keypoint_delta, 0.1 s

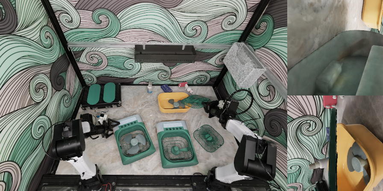R 394 720 544, -33 44 83, 17 90 -41, 4. L -173 831 430, 85 40 35, 36 -92 15, 85. Camera 884, 1 76 65, 100 -1 0

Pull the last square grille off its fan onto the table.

R524509523546500511542492514 L500500500498505499502495501
